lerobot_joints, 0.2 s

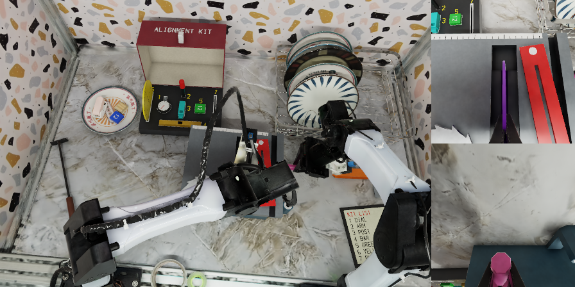R joints 10 106 76 -57 -20 102, 330 -194 69, 0 34 -94, -100 3 1, 15. L joints -64 107 94 -57 -33 -56, 271 -31 173, 63 -2 -78, -3 -100 0, 3. Camera -7 22 887, 43 2 -90, 8 -100 1
{"right_j1.pos": 9.6, "right_j2.pos": 106.1, "right_j3.pos": 75.8, "right_j4.pos": -57.3, "right_j5.pos": -19.6, "right_j6.pos": 102.4, "right_grip.pos": 16, "left_j1.pos": -63.7, "left_j2.pos": 107.3, "left_j3.pos": 94.4, "left_j4.pos": -57.3, "left_j5.pos": -33.0, "left_j6.pos": -55.9, "left_grip.pos": 3}

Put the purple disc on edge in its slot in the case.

{"right_j1.pos": 10.2, "right_j2.pos": 105.9, "right_j3.pos": 75.3, "right_j4.pos": -56.2, "right_j5.pos": -21.1, "right_j6.pos": 102.6, "right_grip.pos": 0, "left_j1.pos": -63.4, "left_j2.pos": 106.4, "left_j3.pos": 100.4, "left_j4.pos": -64.0, "left_j5.pos": -32.8, "left_j6.pos": -55.4, "left_grip.pos": 0}
